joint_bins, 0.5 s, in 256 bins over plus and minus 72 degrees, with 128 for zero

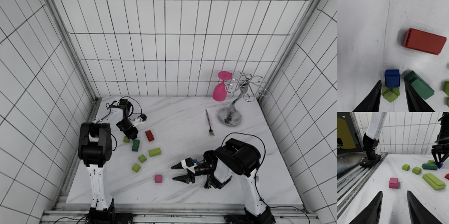R joints 35 126 28 86 -60 -9, 200 22 59, -12 99 -10, 99 12 -1, 50. L joints -3 123 92 -52 7 47, 433 262 38, 12 -13 -98, -78 -63 -1, 45. Camera -119 47 893, 64 1 -76, 1 -100 0

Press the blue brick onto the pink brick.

128 128 128 128 128 128 135 128 130 128 129 128 128 125
